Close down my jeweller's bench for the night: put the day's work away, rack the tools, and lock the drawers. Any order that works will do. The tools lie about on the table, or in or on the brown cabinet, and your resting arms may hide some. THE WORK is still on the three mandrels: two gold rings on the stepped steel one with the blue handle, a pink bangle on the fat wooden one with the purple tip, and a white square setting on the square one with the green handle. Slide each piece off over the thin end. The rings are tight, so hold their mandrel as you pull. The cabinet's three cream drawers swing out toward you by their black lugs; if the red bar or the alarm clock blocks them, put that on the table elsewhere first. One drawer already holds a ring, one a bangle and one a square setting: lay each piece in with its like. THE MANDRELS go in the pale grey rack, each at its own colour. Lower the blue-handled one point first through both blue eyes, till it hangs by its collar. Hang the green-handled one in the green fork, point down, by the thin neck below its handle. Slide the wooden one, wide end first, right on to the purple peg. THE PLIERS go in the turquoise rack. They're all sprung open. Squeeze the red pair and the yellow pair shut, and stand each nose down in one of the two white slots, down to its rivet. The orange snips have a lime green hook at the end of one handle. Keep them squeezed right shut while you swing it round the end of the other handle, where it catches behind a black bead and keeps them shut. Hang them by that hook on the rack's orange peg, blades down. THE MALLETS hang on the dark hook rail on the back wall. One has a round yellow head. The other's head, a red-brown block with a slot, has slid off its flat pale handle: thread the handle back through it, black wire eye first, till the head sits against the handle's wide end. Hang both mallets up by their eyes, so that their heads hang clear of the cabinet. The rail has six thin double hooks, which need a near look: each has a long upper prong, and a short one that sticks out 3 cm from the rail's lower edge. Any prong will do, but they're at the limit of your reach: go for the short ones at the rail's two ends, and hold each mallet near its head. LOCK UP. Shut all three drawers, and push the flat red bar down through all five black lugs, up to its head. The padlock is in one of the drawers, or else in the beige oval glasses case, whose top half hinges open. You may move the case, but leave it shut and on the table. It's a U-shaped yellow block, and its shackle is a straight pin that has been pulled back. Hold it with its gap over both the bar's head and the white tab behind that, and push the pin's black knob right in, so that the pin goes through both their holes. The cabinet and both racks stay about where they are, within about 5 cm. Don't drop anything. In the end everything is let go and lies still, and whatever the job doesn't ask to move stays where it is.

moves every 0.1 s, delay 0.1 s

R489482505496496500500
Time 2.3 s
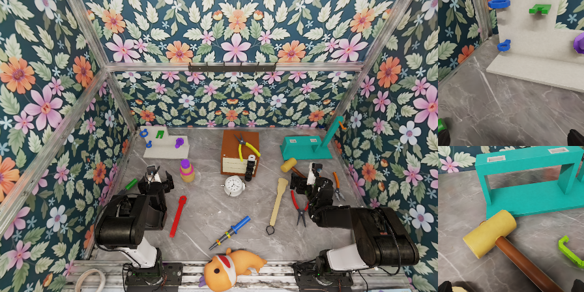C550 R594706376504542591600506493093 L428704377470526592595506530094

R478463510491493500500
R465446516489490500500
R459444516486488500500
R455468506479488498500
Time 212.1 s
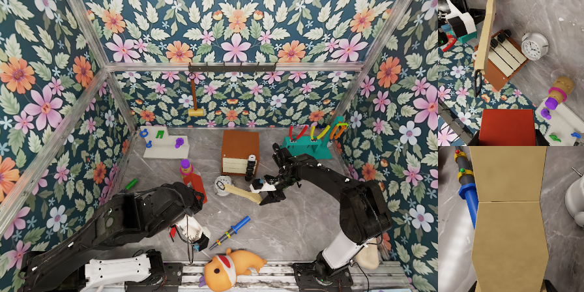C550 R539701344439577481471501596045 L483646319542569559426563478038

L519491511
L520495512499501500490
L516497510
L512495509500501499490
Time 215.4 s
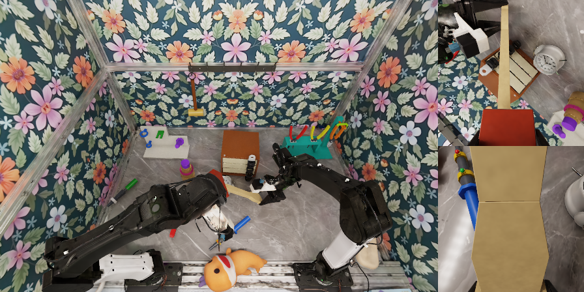C550 R539701344439577481471501596045 L499652327542571557425562478038

L507504501
L506504501
L505502501
L503499500
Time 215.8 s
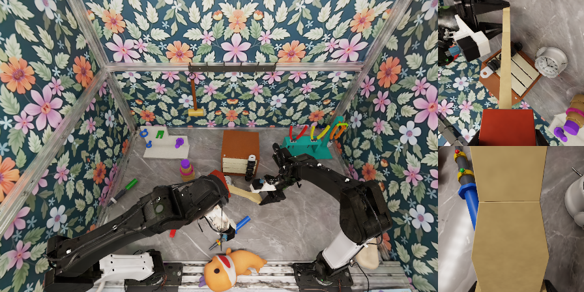C550 R539701344439577481471501596045 L501654327543570557425563478038

L502498500
hold
hold
hold
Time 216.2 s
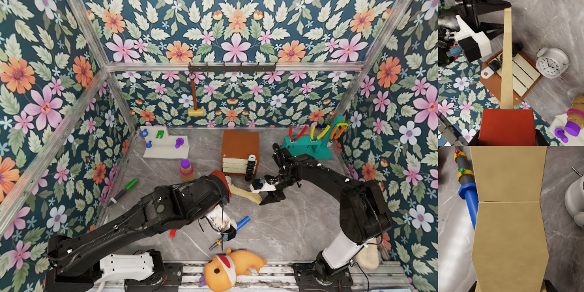C550 R539701344439577481471501596045 L501654327543570557426563478038

hold
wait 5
L500499500
hold
hold
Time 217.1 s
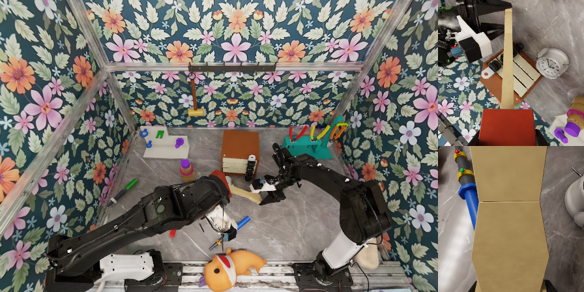C550 R539701344439577481471501596045 L502654327543570557426564478038

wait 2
L502502500
L504504501
L506507502
L507509502
L505509501
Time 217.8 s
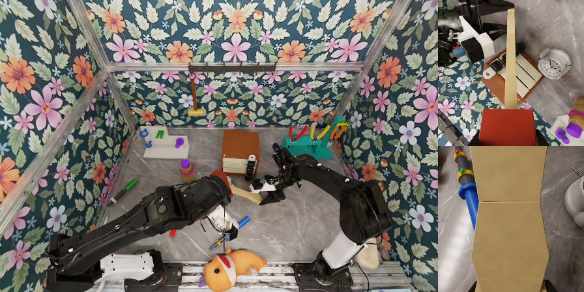C550 R539701344439577481471501596045 L503654327543570558426564478038

L507509501
L506509501
L505508501
L504506500
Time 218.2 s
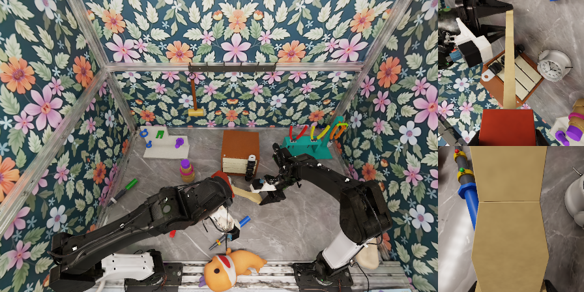C550 R539701344439577481471501596046 L504656328543570557426564478038

L502504500
L502504500
L502504500
L502504500
L501503499
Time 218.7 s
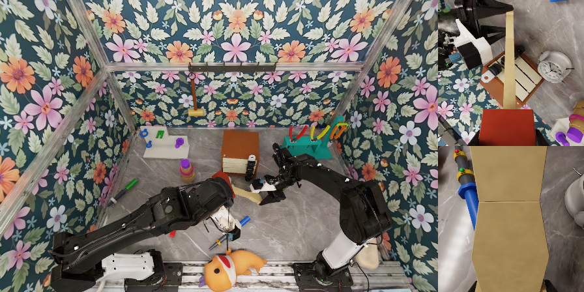C550 R539701344439577481471501596046 L505657328543570557426564478038

hold
hold
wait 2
L507510502
L514518504
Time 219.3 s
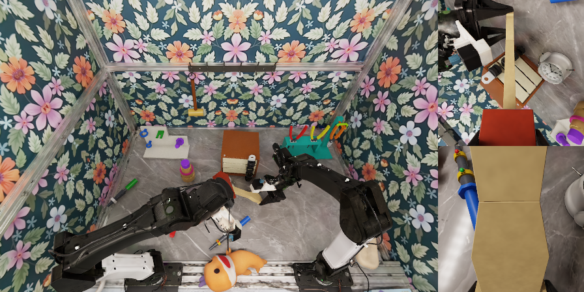C550 R539701344439577481471501596046 L505657328543570557426564478038

L521526506
L524527507
L524526507
L524525508
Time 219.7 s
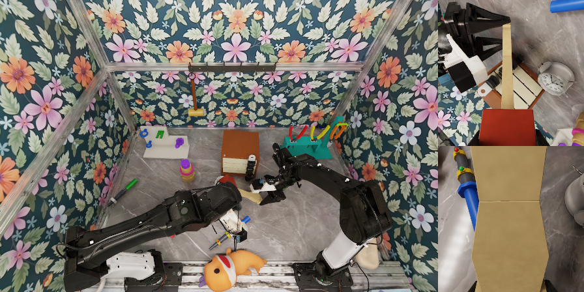C550 R539702344440578481471501596046 L512667329543571556425563478038

L524524508501498498490
L524525509
L524525509
L524525509
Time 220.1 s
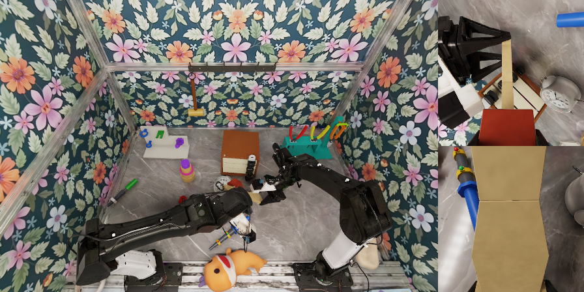C550 R539702344440578481471501596046 L520676331543570556426563478038

L524525509
L524525508
L522524508
L519520507
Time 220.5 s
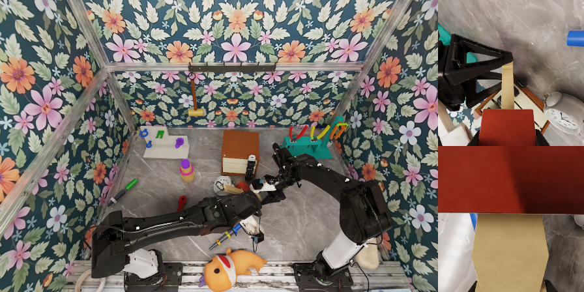C550 R539701344439577481471501596046 L527685333543570557426563478038

L515517506
L510510504
L509509502
L508508501
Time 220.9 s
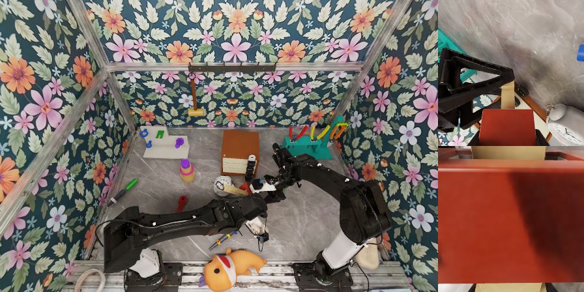C550 R539701344439577481471501596046 L531689335543570558426564477038

L508509502
L508509501
L508509501
L507509501
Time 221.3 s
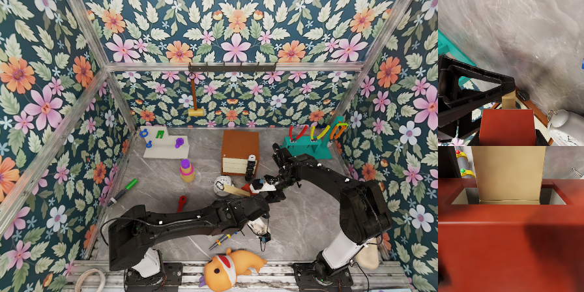C550 R539701344439577481471501596046 L533691335543569558427564477038

L507509501
L506506501
L504504500
L502502500
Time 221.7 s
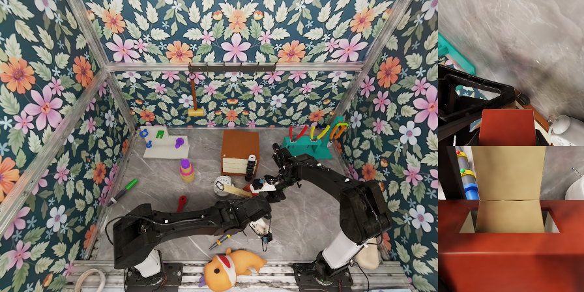C550 R539701344439577481471501596046 L535693336543569558427564477038

L502501500
L502501500
L501501500
L501501500
hold
L501501500500501500524
L501501499500501500524
L501501499500501500521
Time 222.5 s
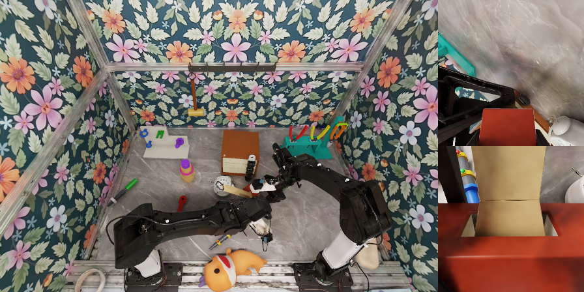C550 R539701344439577481471501596046 L535693336543569558427565478060

L499502499
L498503499
L498503499
L493494492
L487486485
L481477479
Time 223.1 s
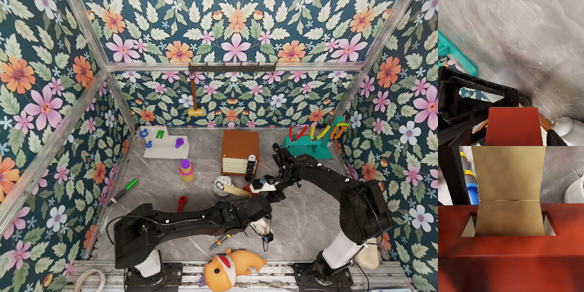C550 R539701344439577481471501596046 L535693334543570557426564478060

L477468477
L480474486
L484486494500496501500
L489496500500496502500
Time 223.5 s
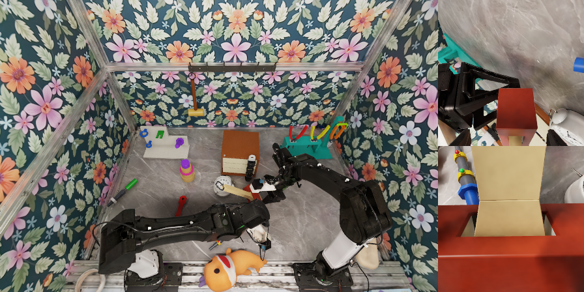C550 R539701344439577481471501596046 L532686328546569556426565480060

L491497502500496501500
L494495502501497500500
L495494502501497499500
L496494501
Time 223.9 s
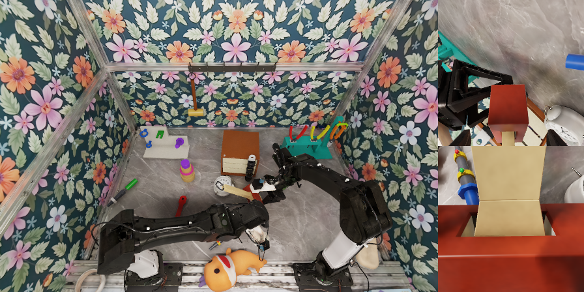C550 R539701344439577481471501596046 L530687328543570557426563479060

L498494501
L499494500
L500495500
L500497500
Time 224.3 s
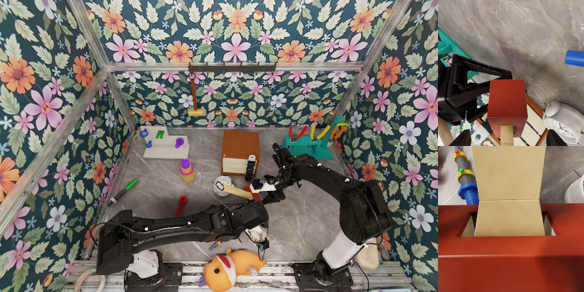C550 R539701344439577481471501596046 L529686328543569558426564478060

hold
hold
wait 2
R499486506501505502490
R497473513503509503490
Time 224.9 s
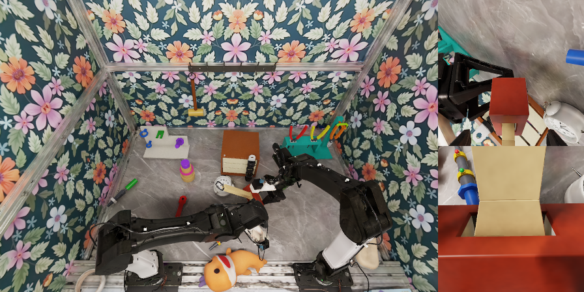C550 R539701344439577481471501596046 L529685328543569558427564478060

R495461519504513505490
R495452523505516507490
R495450524505517508490
R495451523504517508490
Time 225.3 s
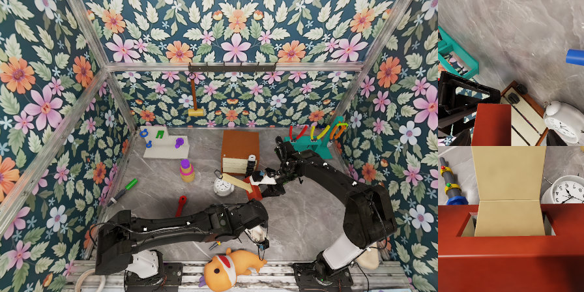C550 R538690350435576493484496599046 L529685328543569558427564478060

R494452524504517509490 L499497510497500496500
R495452526504517510490 L498494520494499492500
R495451528505517511490 L497491527491499488500
R496450531506517512490 L498490530490499486500
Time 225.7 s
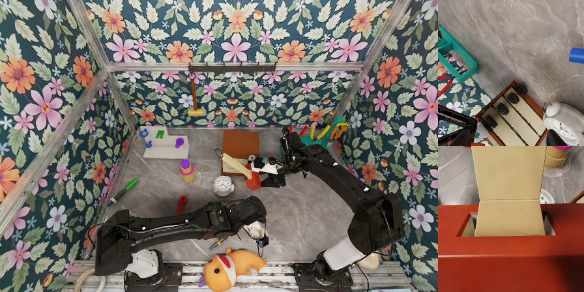C550 R537679357431572505500494600046 L528684334544569557431567473060

R496448532507517512490 L501491526490501485500
R496448532507516512490 L504491523490503485500
R497447533508516513490 L505490523489503483500
R499447535508517513490 L505488525489503482500
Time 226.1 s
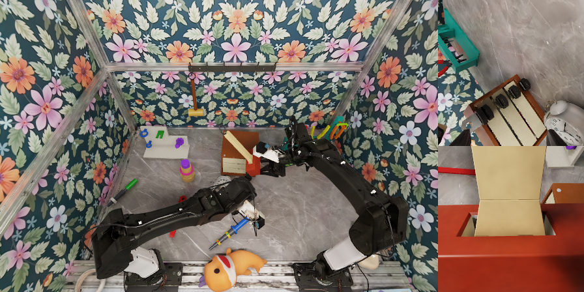C550 R536668365428567517516492598046 L525682343551568552441572463060

R500450534508516513490 L506487523490503483500
R501450537509517513490 L507486525489502482500
R502450540510518513490 L508487527488502481500
R503455538510517512490 L507492525488502483500
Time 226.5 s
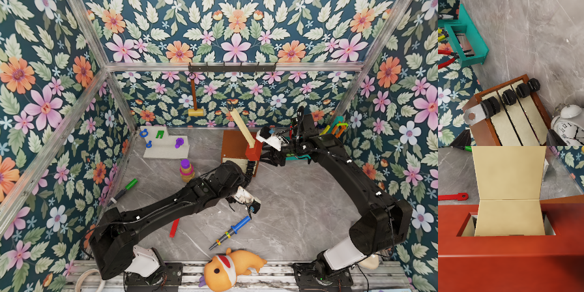C550 R537658373425559530532492595046 L524678352561564547454577456060

R505457543510518513490 L506494527488502483500
R507460548510519513490 L506492528487502481500
R507465544510517511490 L507491524489502483500
R508469549511518512490 L506490527488502482500
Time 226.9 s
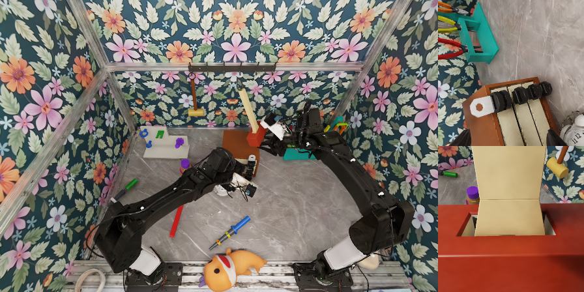C550 R538650383426551543547493588046 L523676362568559543467578446060

R510473553511520513490 L506489529487502481500
R509475547511517511490 L505491525489503483500
R512482550511518511490 L503492527488502483500
R513486552511519511490 L504492526488502483500
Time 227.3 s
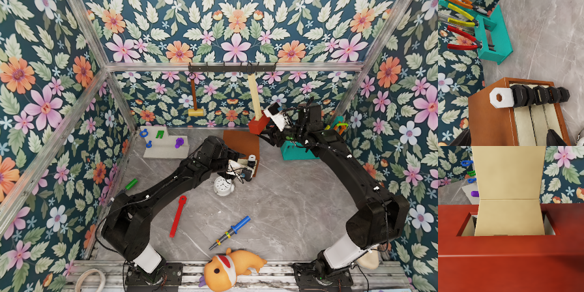C550 R540648393429545555560496580046 L523673371576552539480576438060

R513487549511518510490 L504492524489502484500
R515496550511519510490 L502492527489502484500
R517503550510519509490 L501493526488502483500
R517505549511519509490 L502492527488502483500
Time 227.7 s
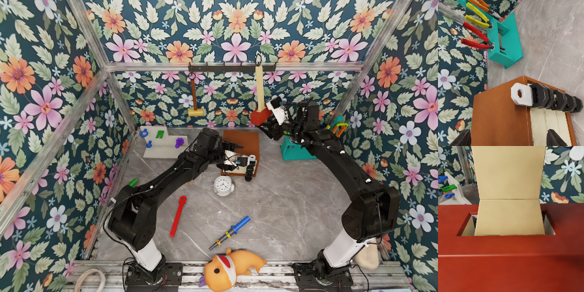C550 R543650405435538566571499570046 L522670379582544536492572431060

R518508549511519508490 L500493528488501483500
R519509548512519508490 L500493528488501484500
R519508546512519508490 L500492528488501484500
R520510545512518507490 L499492529488501484500
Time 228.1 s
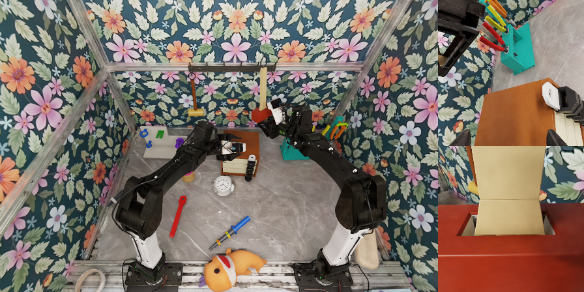C550 R546660417444536575581502559046 L522667389587535534504565424060

R520511543512518506490 L498493529488501483500
R520511541512518505490 L498495529488501483500
R520513539512517505490 L497495530488501484500
R520515537512517504490 L497495530488501484500
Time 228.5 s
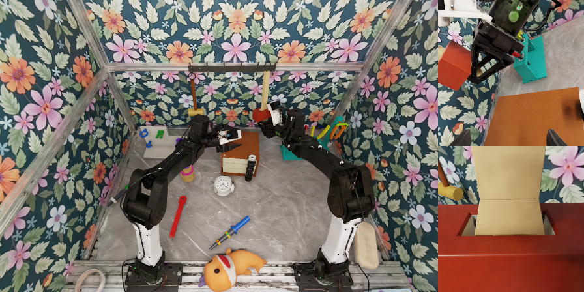C550 R549670427454534582588503548046 L521664398591525533515555418060

R520515536512516504490 L497493530489501484500
R521516535511516503490 L496494530489501484500
R521515534511516502490 L495495531488501484500
R520512533512515502490 L495496531488500484500
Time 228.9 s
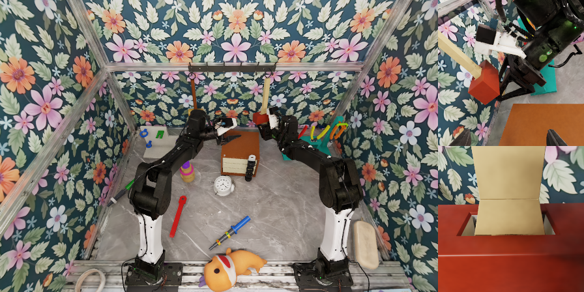C550 R552685434463536586592503539046 L520660407593514533524544413060

R519507535513515502490 L494497533488500484500
R519502537514515502490 L493496535487500483500
R518494534515513502490 L493498532488500485500
R516489532515512502490 L492498534487499484500
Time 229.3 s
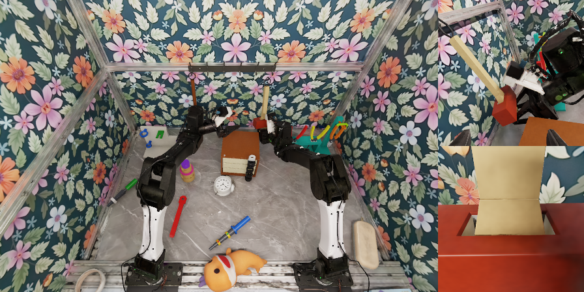C550 R555698441471538588595502530046 L519656417594503534532530410060

R515484530514510502490 L491498535487499484500
R513479527514509502490 L493500531489499486500
R511475523513507502490 L492503528489499487500
R510474519513506502490 L492506525489499489500
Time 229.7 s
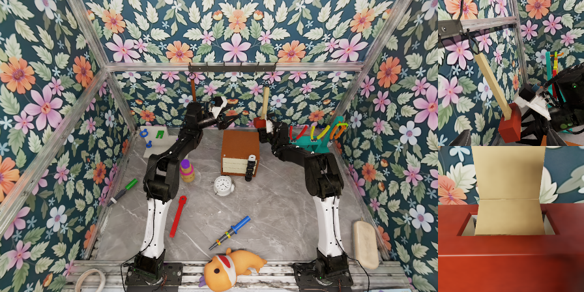C550 R557701447476536590597501526046 L519652426593493536536516408060

R509474518512506503490 L492506524490499490500
R509477516511505502490 L492508523491498491500
R510480515510505502490 L492510522492498493500
R510482514510505502490 L492512520493497494500
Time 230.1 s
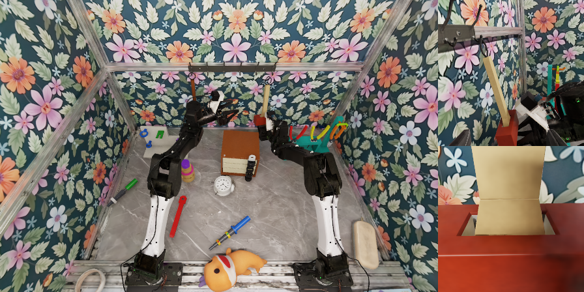C550 R557699449476533591597501525046 L518649430592487536537507407060

R509483515509505502490 L493514516495497496500
R509484516509505502490 L493516513496497498500
R508483517509505502490 L494516512497498499500
R509483516508505502490 L494517511498498500500
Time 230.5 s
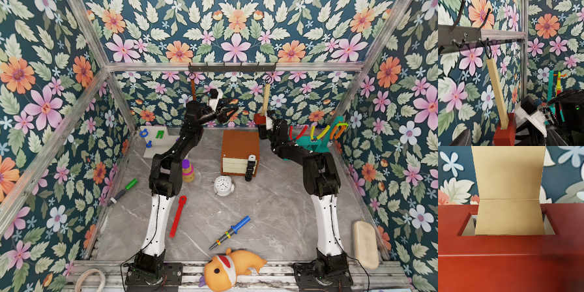C550 R557699451476532592597500525046 L518648431592485537537503407060

R509484513508505502490 L494517511498498500500
R510484511508505502490 L494519511498498500500
R510485509508505502490 L495517510498498500500
R509485509507504502490 L496511507
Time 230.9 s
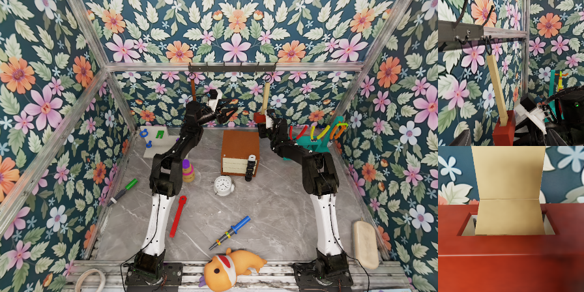C550 R557698453476532592597501525046 L517652434591486538538501408060

R509485509508504502490 L498502502
R509484509508504502490 L500495499
R508485508508504501490 L501494498
R505485506507503501490 L501494498
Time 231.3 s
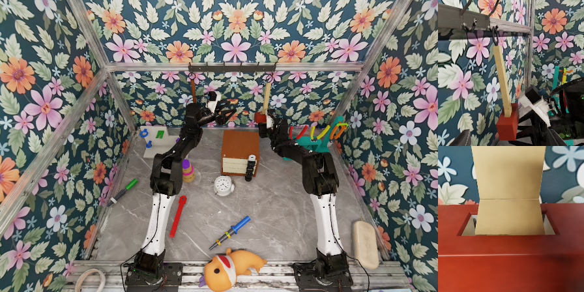C550 R559699454478532592597501523046 L516654435591486539539500408060

R502485505507502501490 L501495498
R501485504506501501490 L501496498
R500485503505501501490 L501497498
R500486502504501501490 L501497498
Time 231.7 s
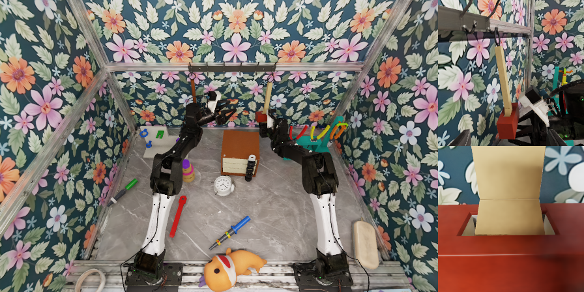C550 R559698454479530593598500522046 L516654435591486539539501408060

R500487502504501501490 L501497498
R500487502504501501490 L501497499
R500487502504501501490 L501497499
R500487502504500501490 L500498499
R500487502504500501490 L500497499
R499488502504500501490 L500497499
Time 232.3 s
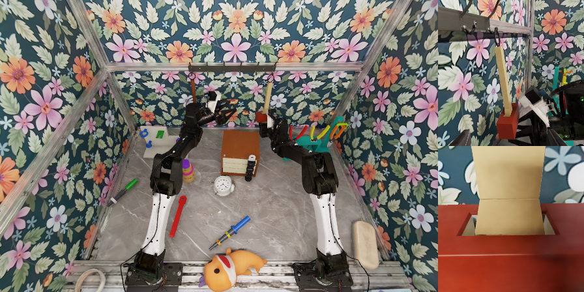C550 R559698454479530593598500521045 L516654435591486539539501408060

R500488502504500501490 L500498499
R500488502504500501490 L500498499
R499488502504500501490 L500498499
R499489502504500501490 L500498499
R500489502504500501490 L500498499
R500489502503500501490 L500498499
R500489502503500501490 L500498499
R500490502503500501490 L500498499
R500490502503500501490
R500490502503500501490
R500490502503500501490
R500490502503500501490
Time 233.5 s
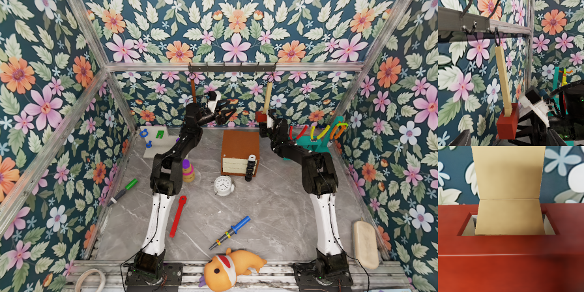C550 R559698454479529593598500521045 L516653434591485539539501408060

R500490502503500501490
R500490502503500501490
R500490502503500501490 L500503501
R500490501 L500503501
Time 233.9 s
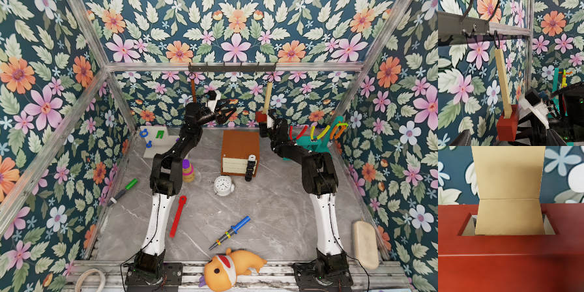C550 R559698454479529593598500522045 L516652434591485539539501408060

R500490502 L500503501
R500491501 L500503501
R499488500504500501490 L500503501
R499485499505501502490 L500503501
R499485499505500502490 L500503501
R499485499505501502490 L500503501
R500486499505501502490 L500502501
R500485499505501502490 L500502500
R500486499505501502490 L500502501
R501486500505501501490 L500502501
R501486500505501501490 L501502500
R501486500505501501490 L500502500
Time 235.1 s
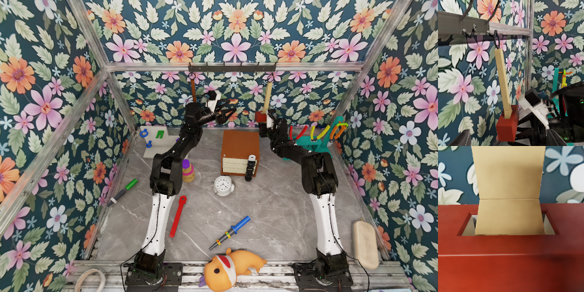C550 R559698454479529593598501521045 L516652434591485539539501408060

R501486500505501501490
R501486500505500501490 L500502501
R501486500505500501490
R502487500504500501490
R500511497497499497490
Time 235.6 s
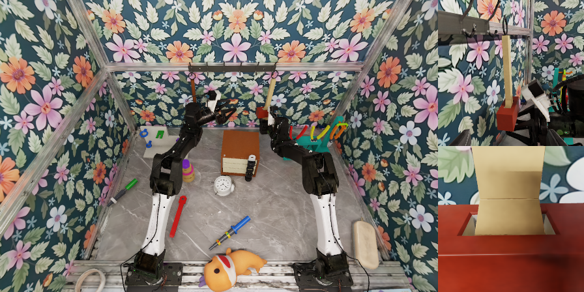C550 R560681456481512597598503519045 L516652434591485539539501408060

R496549497487497495490
R494577498480497493490
R494581498478497493490
R495578498479498493490
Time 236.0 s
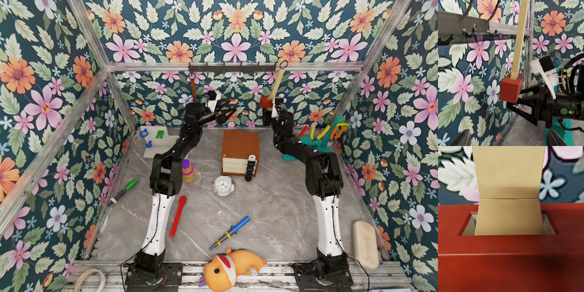C550 R560676456481506598598503519045 L516653434591485539539501408060

R496568497481498494490
R497549496485498496490
R498525497490499498490
R499506498496499499490
